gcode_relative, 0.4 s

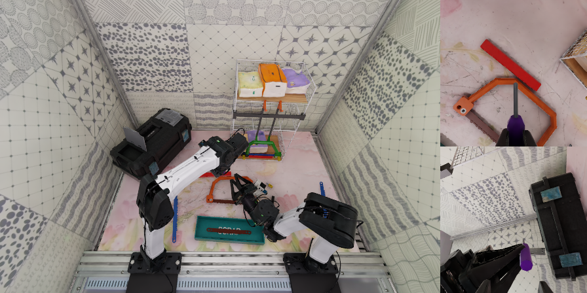R 275 -7 194, 87 49 9, -10 35 -93, 41. L 333 63 207, 44 13 -89, 66 -72 22, 13. Camera -119 62 894, 63 -1 -78, 0 -100 1

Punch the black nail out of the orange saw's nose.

T1 G91 G1 X-0.4 Y0.2 Z1.7 A0.2 B-0.3 C0.0 S41.6
T2 G91 G1 X-0.7 Y-14.7 Z-1.9 A-0.1 B-0.8 C-0.7 S0.0
